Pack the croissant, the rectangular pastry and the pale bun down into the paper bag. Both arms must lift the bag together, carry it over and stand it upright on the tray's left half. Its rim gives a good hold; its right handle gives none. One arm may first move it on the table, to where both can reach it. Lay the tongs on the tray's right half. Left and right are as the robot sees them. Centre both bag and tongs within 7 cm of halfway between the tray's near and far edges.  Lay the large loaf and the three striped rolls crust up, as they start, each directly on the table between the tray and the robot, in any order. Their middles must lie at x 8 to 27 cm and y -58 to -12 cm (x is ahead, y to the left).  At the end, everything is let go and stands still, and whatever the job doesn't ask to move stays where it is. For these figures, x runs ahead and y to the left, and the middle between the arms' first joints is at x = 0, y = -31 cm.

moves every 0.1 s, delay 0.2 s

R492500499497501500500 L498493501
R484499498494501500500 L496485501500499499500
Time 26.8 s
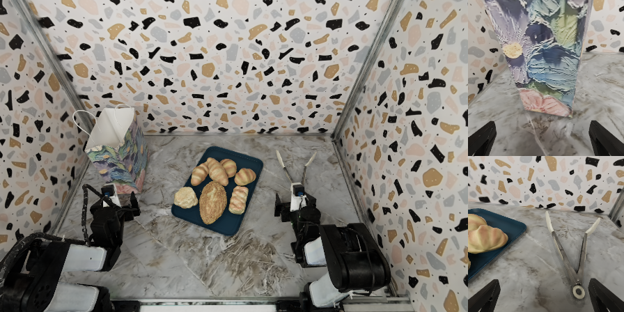C549 R556696375490522597599495511094 L404692369475527593597505525093

R471496497489503501500 L491462503501498496490
R466492498486506502500 L486441506503497494490
R462494498481509502500 L483425507502495492484
R464503495476512501500 L484428505498496491489
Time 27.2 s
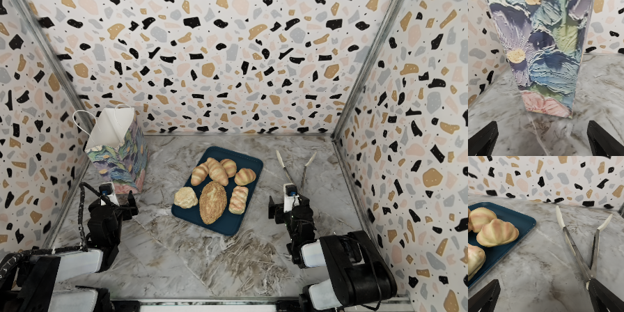C549 R548695373487528595599495515094 L402686369475526593597504525087

R464510491472513500500 L485437505493496490483
R465511488471514499500 L485442507491495489488
R462510486470515498500 L483445517491495488481
R460512485468515497500 L481444526493495487487
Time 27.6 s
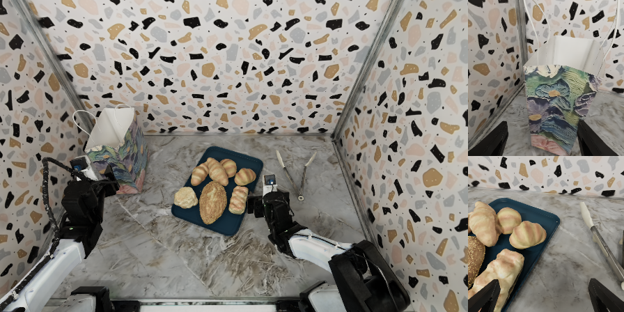C549 R530691373487544589599501514094 L397656373471520594595493530066

R459512483467515497500 L477456536494495488485
R460511481468515497500 L477464541496495489492
R460509479468514496500 L482477533497497491493
R460508477468513496500 L487482525498498493500
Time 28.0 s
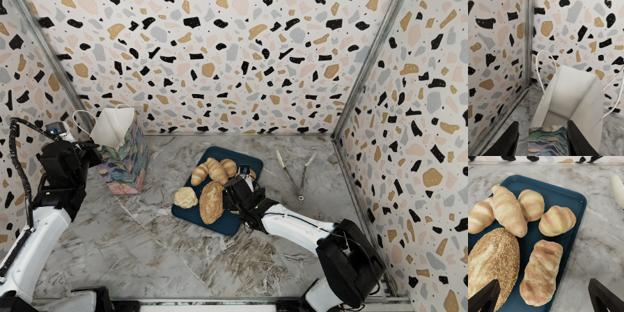C549 R509690372492567574600505506094 L390636383468526591592484536045

R461507476469512496500 L493488510500499496500
R463507475469511496500 L497488503
R474507475473509495500 L498490500
R484507476477507495500 L498489500
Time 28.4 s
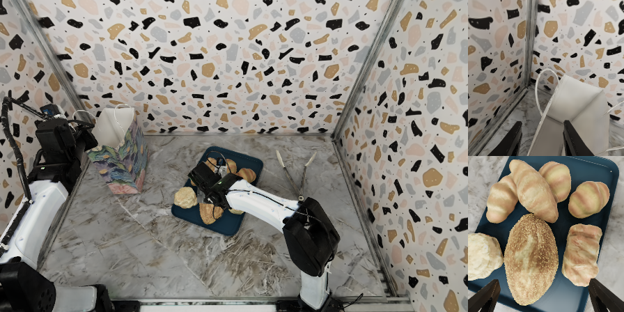C549 R490689371497584555600506496094 L386633391468532589590480539040

R501507477483506494500 L498488500
R508505482488504495500 L497487500503499500500
R510504486492503495500 L498488500
R508502491495502496500 L498491500
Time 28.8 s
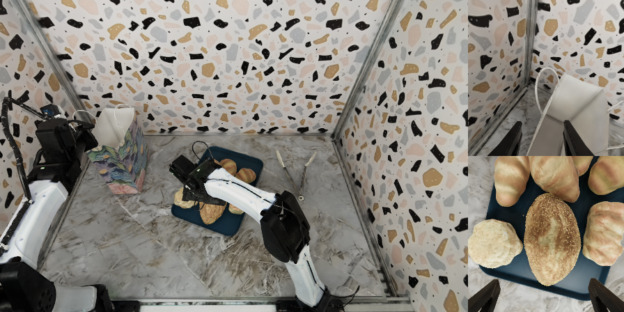C549 R482690368500592539599504490094 L386633391468532589590479539040

R505501494497501497500 L499496500
R504501495497501497500
R503501496498501497500
R502501498
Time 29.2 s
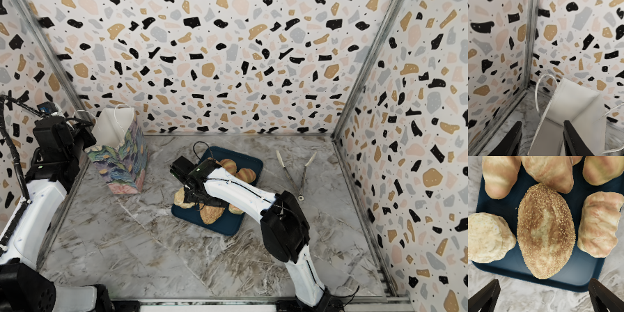C549 R483690366502593535599502488094 L386631391468530590589478539040

R502501498
hold
hold
hold
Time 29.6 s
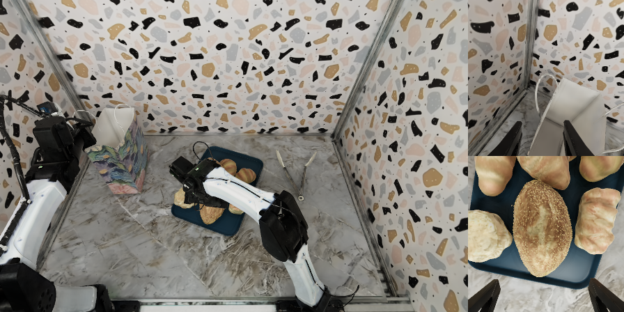C549 R484691365505594533599500487094 L386631391468530590589478539040

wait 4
R500506504
R500512507
R500526513502500500500
R501539517
R502548515501501499500
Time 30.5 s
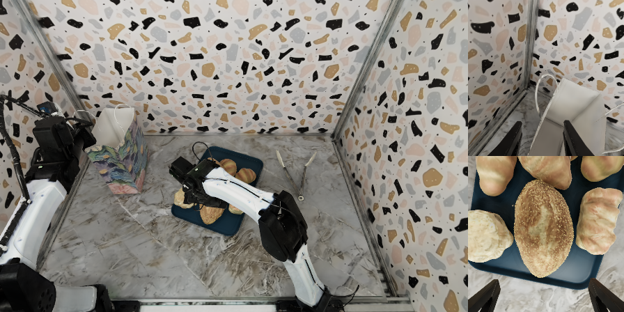C549 R483691365504594534599500487094 L386631391468530590589478539040

R503551514
R503542511
R502533508
R501524507503500501500
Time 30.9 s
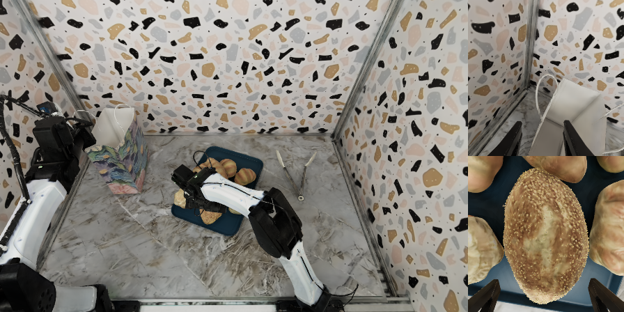C549 R483705367506594533599499487094 L386631391468530590589479539040

R502521507
R502518506
R503517504
R504513503
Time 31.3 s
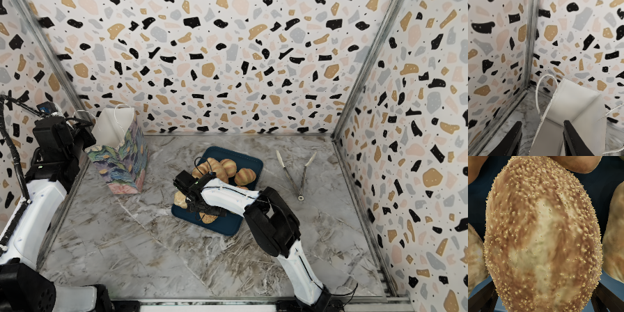C549 R483712368505594535599499486094 L386631391468530590589479539040

R504509502
R504507502
R505507502
R506507501
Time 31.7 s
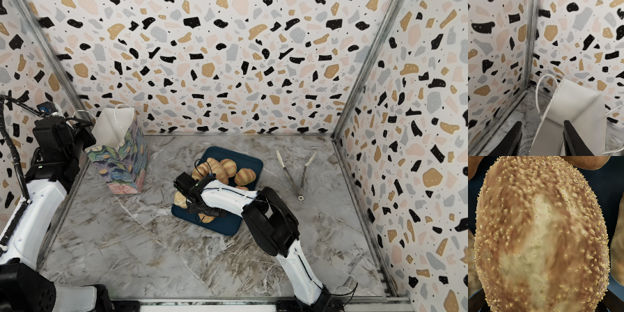C549 R482713369504593536599500486094 L386631391468530590589479539040

R506507501
R505506501
R504503501
R503501501500500499495
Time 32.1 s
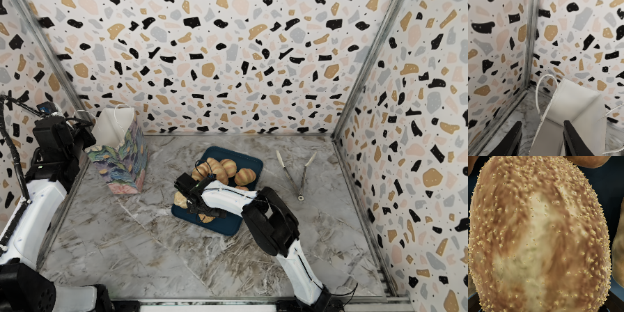C549 R483715369505593536599500486094 L386631391468530590589479539040

R503501500499500499495
R503501500499500499495
R502501499499500499495
R502501499499500499495
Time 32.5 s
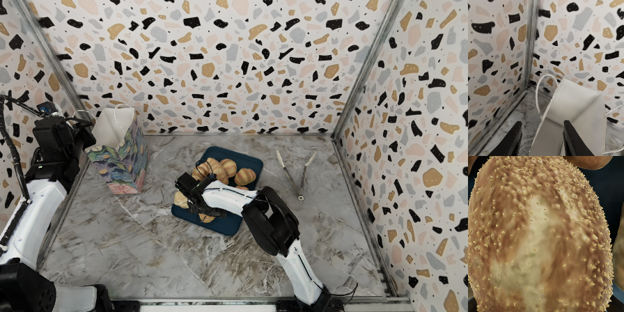C549 R483715370504593536599501487090 L386631391468530590589479539040

R502501499499500499495
R502500499499500499495
R501500499499500499495
R501495499499500500495
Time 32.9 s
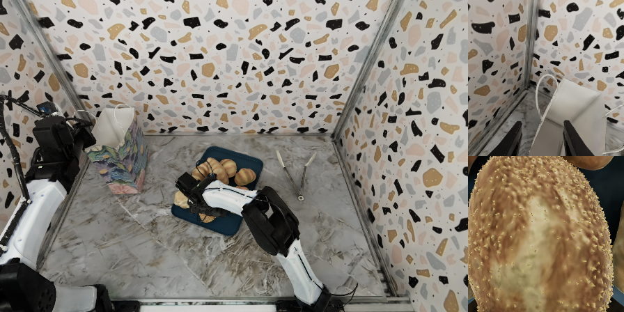C549 R483715370504593536599500487085 L386631391468530590589478539040

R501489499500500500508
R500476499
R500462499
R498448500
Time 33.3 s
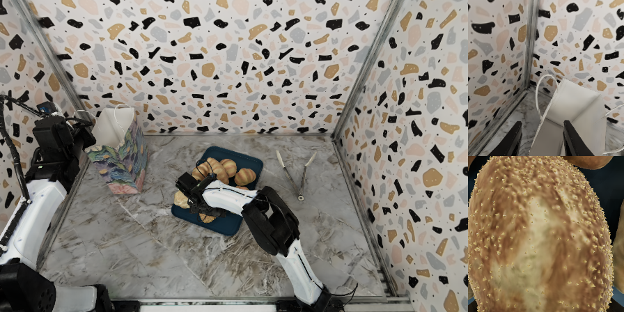C549 R484715370505593535599500487084 L386631391468530590589478539040

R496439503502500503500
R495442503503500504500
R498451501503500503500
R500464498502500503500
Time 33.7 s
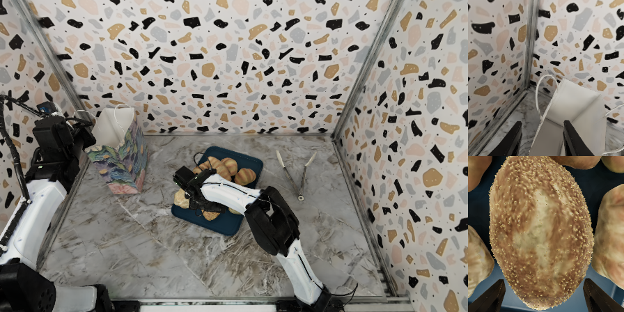C549 R484706370508594533599497487083 L386631391468530590589478539040

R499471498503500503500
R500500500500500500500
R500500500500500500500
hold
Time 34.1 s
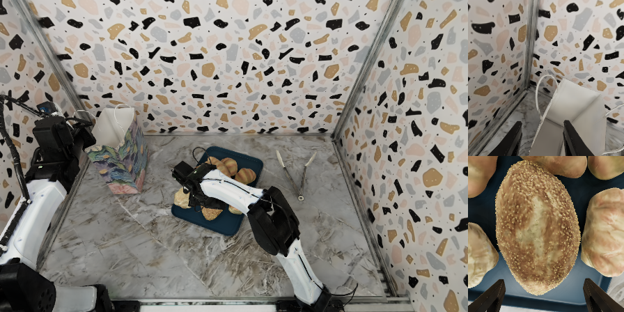C549 R485702369510595531599494486083 L386631391468530590589478539040

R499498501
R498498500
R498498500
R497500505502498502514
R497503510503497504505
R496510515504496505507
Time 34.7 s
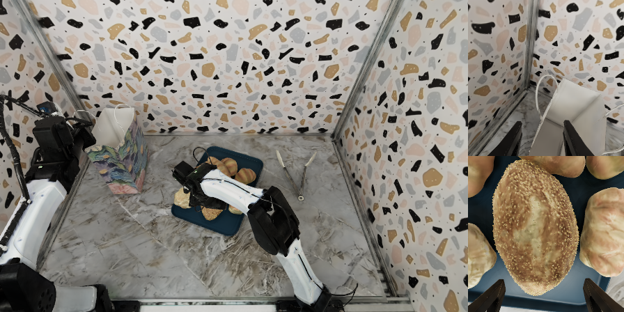C549 R485702369510595531599494486084 L386631391468530590589478539040

R495515517505496507500
R492517514505497507500
R490519510504497506500
R491516506503498505500
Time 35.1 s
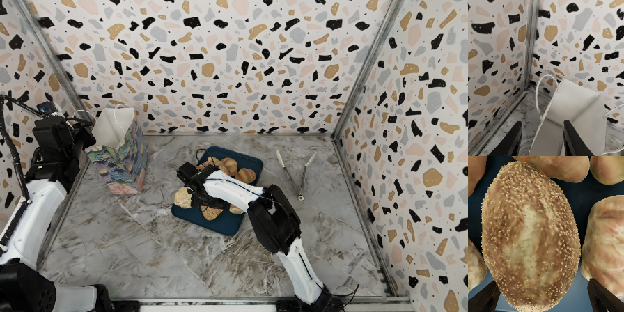C549 R487707372509594532599495489092 L386631391468530590589478539040

R493516504502499504500
R493513504501499504500
R492510504501500504500
R492506504501500504500
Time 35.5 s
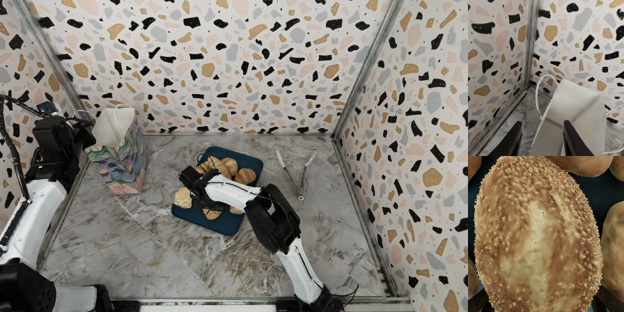C549 R486713373507594534599497490092 L386631391468530590589478539040

R493504503501500504500
R493502503501499504500
R493501502501499504500
R493500502501499504500
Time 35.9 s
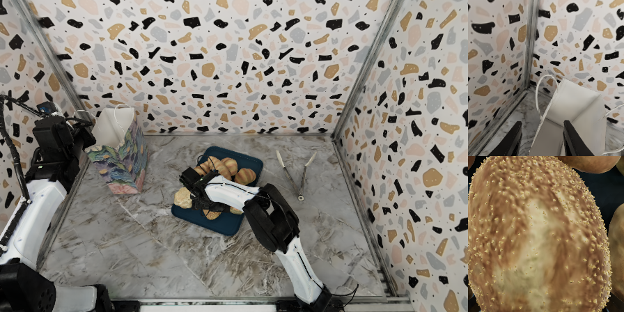C549 R486715373507594534599497490092 L386631391468530590589478539040

R493500502501500504500
R493499502501500504500
R494498501501500503500
R495498501501500502495
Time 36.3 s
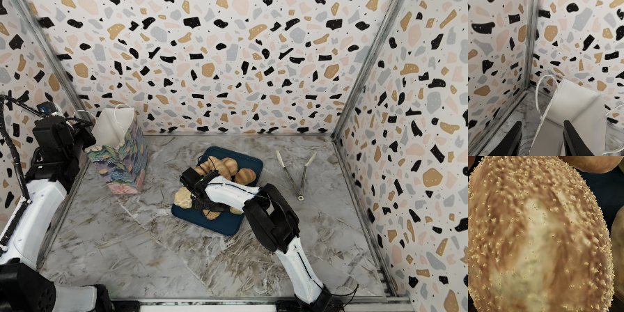C549 R486715374506594534599498490092 L386631391468530590589478539040

R497498500500500501495
R498498500500500500495
R499498499500500500495
R500498499500500500495
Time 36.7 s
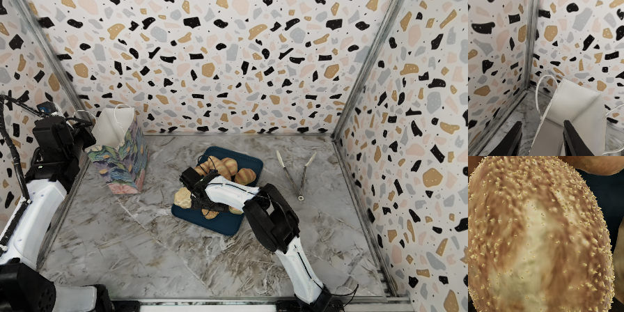C549 R485715374504594535600500490089 L386631391468530590589478539040

R500498500500500500495
R500498500500500500495
R500498500500500500495
R500498500500500500495
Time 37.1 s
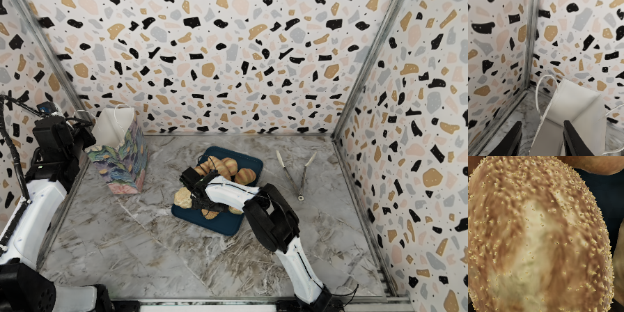C549 R485715374503594535600500490085 L386631391468530590589478539040

R500498500500500500508
hold
hold
hold
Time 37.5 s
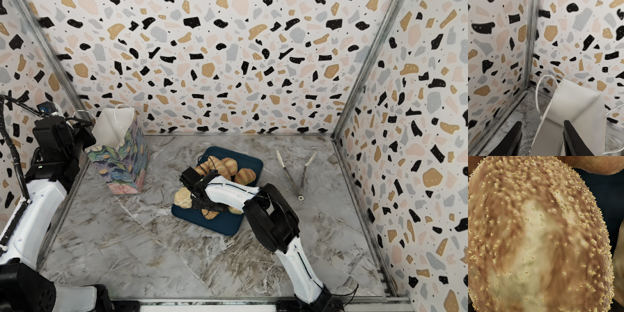C549 R485715374503594535600500490085 L386631391468530590589478539040

hold
hold
hold
hold
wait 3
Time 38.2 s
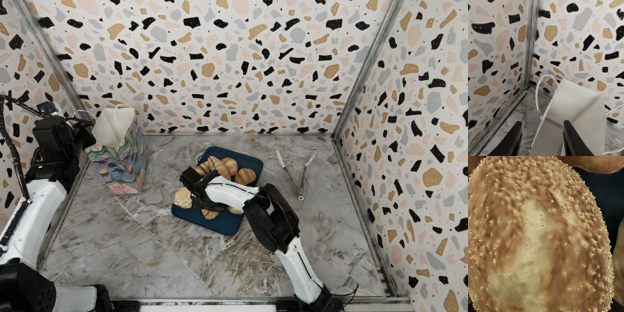C549 R485715374504594534600500490085 L386631391468530590589478539040

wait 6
R499493501
R499487501
R500478500
R501471499
R502460498
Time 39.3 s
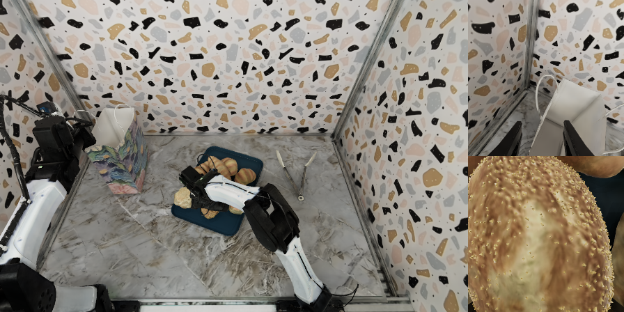C549 R484713374503594534600500490085 L386631391468530590589478539040

R502448498
R503449498
R505455496
R507470495
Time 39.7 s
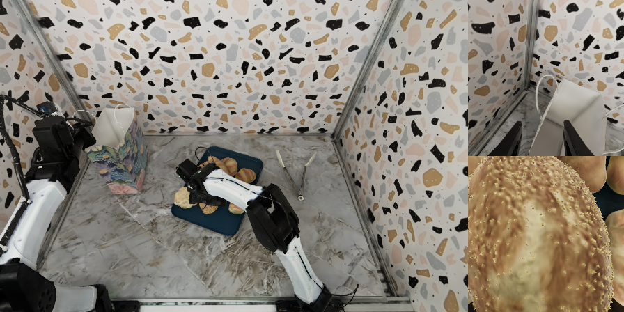C549 R483705375504594534600500490085 L386631391468530590589478539040

R507483495
R506489496
R504490497
R503489499
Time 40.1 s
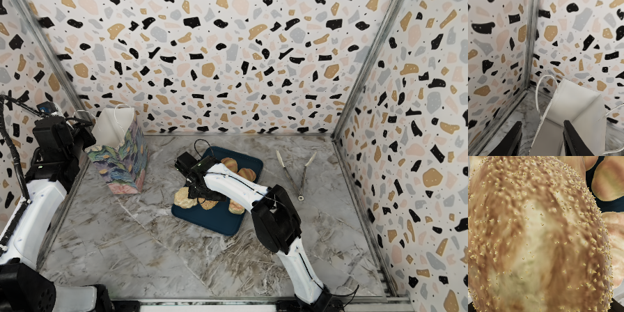C549 R484698374504594534600499490085 L386631391468530590589478539040

R502489499
R502489500
R501491500
R501495500
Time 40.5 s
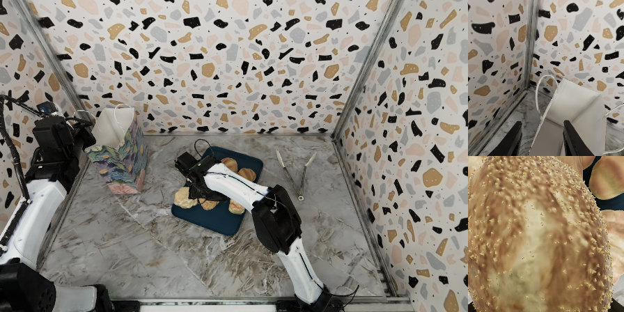C549 R484697374504594533600499490085 L386631391468530590589478539040

hold
R501503500
R501504500
R501504500
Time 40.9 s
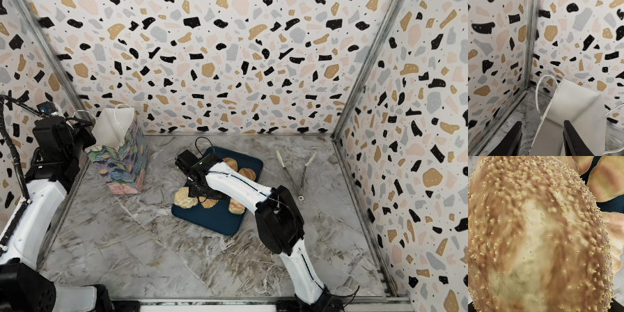C549 R484694374503594535600501490085 L386631391468530590589478539040

R501504500
R501504500
R501503500
R501503500
R501503500
R501503500
R501503500
R501503500
R501503500
R500502501
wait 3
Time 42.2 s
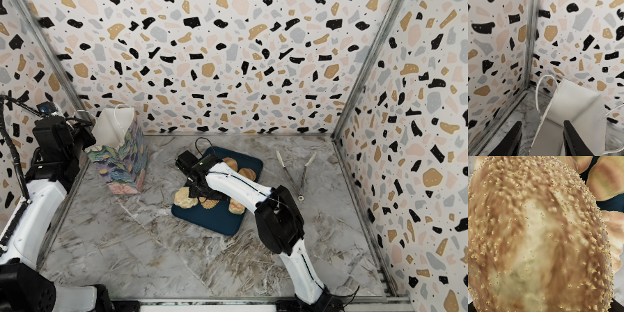C549 R485695374503594534600500490085 L386631391468530590589478539040

R496502494501496500500 L496500504
R493502487501492499500 L492501509
R484504468501481499500 L486502517500499499500
R475497453502472501500 L484502523
R464491439503463504500 L488501524
R458486436503459506500 L492501523
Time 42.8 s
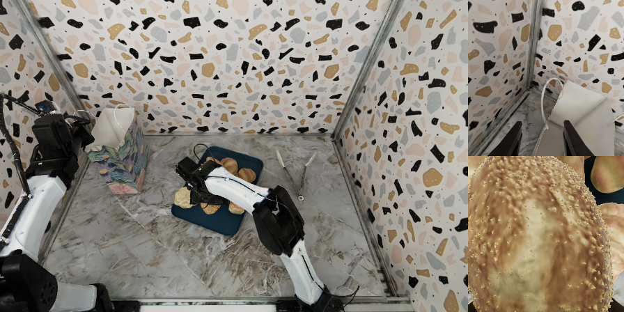C549 R485701368505595532600495498085 L382632395466531589588478542040

R456489436502458507500 L497499517502502500500
R457494436501458506500 L499496513503502501500
R459498434500457505500 L500494507503502501487
R459499432499457505500 L500493504503502501487
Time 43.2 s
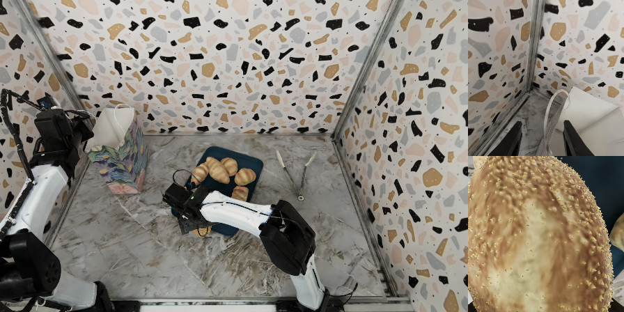C549 R476700347492594532593495537085 L379635401466533588588478542040

R459497430499457506500 L501494502502501501481
R459496430498457506500 L501495502502501501488
R465504441498463506500 L501496502501501501486
R471512452498470506500 L501496502501501501492
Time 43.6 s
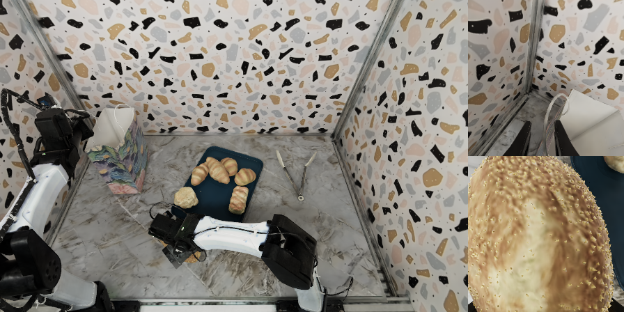C549 R466703326480595525569495572085 L378634402466531589588478542020

R481521471498481505500 L501497502501501501493
R487526486498489504500 L501498501
R488525493498494504500 L501500501500501500494
R489526494498496504500 L501500501499501500495
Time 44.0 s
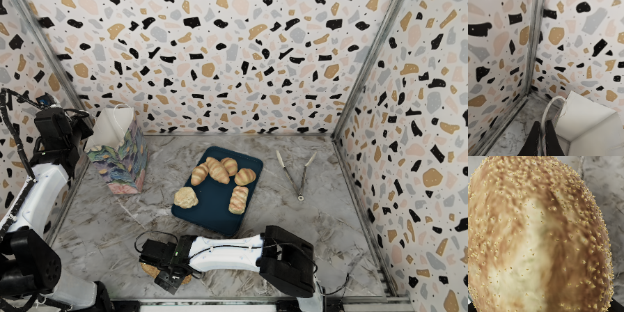C549 R461708313473595518547497588085 L378633402466530589588477541005

R491522494498496503500
R491516494498497503500
R491510494498497503500
R491507493497497502500
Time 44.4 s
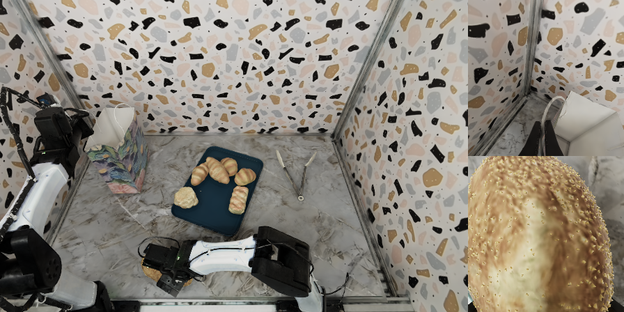C549 R460714312471594518545497589085 L378633403467530589589478540005

R494507493497497502514
R495507493497497501508 L500502499
R495507493497497501506 L500502499
R496507493497497501500 L500502499
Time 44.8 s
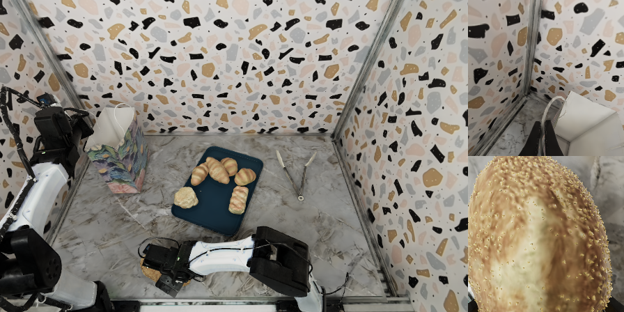C549 R459714313470594518545497589089 L379633403467530590589478540005

R497507493497498500500
R498506494
R500505496
R500503497
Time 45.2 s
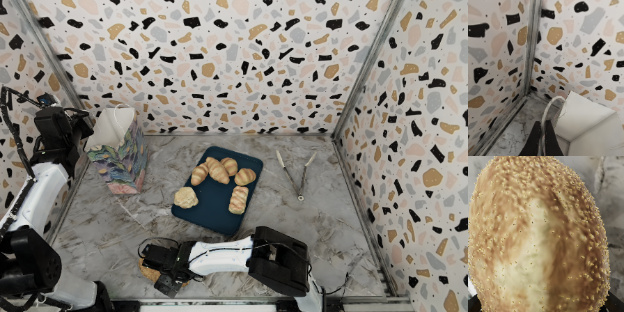C549 R458715312468593517544498590092 L379633403467530589589478540005

R500502498
hold
hold
hold
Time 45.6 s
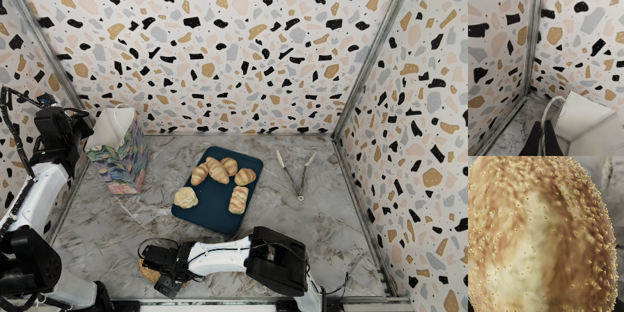C549 R458716312469594515543500590092 L379633403467530589589478540004

R500498501
R501498501
R500498501
R500498501
R500498501
R500498501
R500498501
R500498500
R500498500
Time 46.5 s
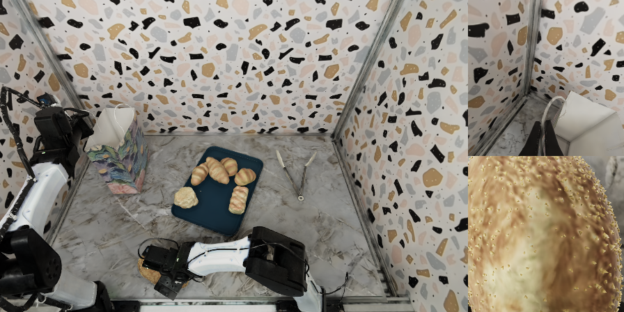C549 R458717311469594515543500590092 L379633403467530589589478540004

R499498501
R499498501
R499498501
R499498501
R499498501
R499498501
R505496497
R512493494
R520484490
R526473488
R519452491
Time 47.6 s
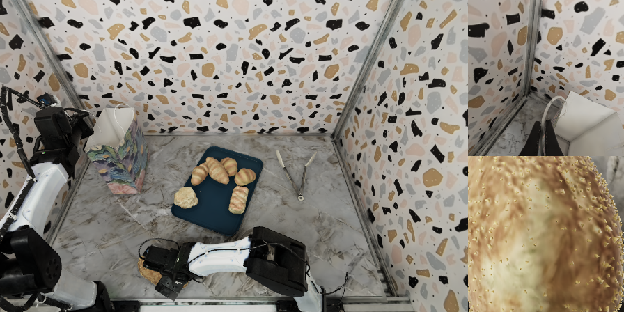C549 R460717311470594514543500590092 L379633403467530589589478540004

R512438496
R508444521502502501500
R505453543503503502500
R508473566503504502500
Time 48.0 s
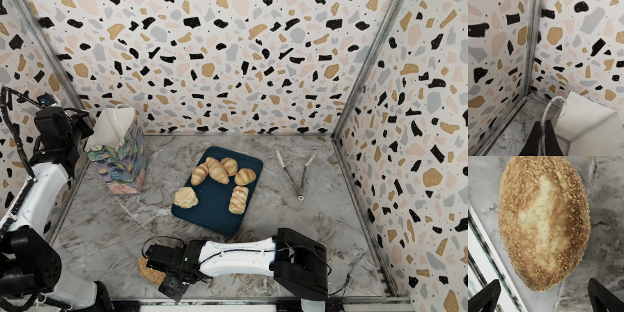C549 R463703308467593515542500591092 L379633403467530589589478540004

R509487580503504502500
R504493582503501503500
R498500580503499504500
R494502578503498504500
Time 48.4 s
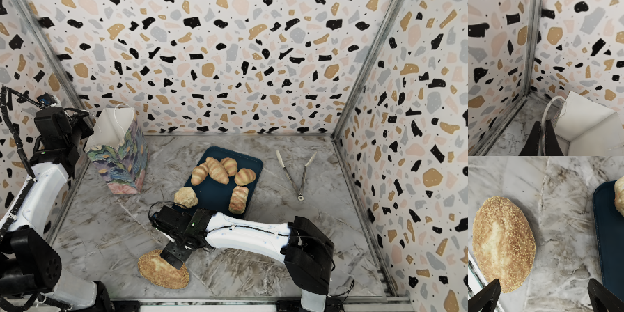C549 R465692330465591522550499587092 L379633403467530589589478540004

R492501579504498506500
R490497577504498507500
R490496573504498507500
R491498555503497506500
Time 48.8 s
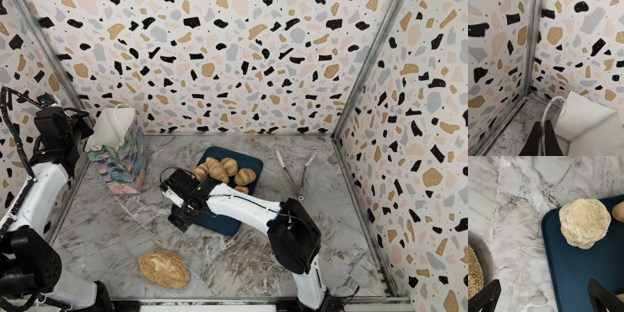C549 R465692357463589526554497584092 L379633403467530589589478540004

R493501537502497504500
R495503515500496502500
R495503505499496502500
R497504501499497501500
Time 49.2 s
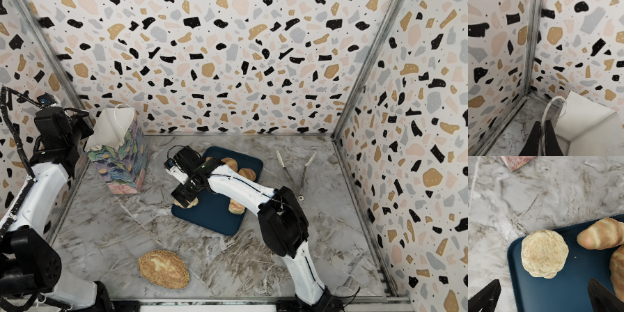C549 R464690375459586530555496584092 L379633403467530589589478540004

R498504501
R498504502
R498504502
R498504502
